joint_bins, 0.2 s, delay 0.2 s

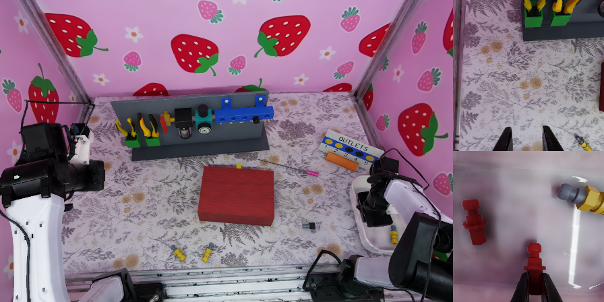R joints -22 78 40 -47 14 67, 185 -426 38, -1 -26 -97, -100 1 0, 14. L joints 14 64 77 -72 7 12, 252 343 263, 50 0 -87, -1 -100 -1, 27. Camera -90 42 874, 55 -4 -84, -5 -100 1

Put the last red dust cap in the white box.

128 128 128 128 128 128 20 128 128 128 128 128 128 74
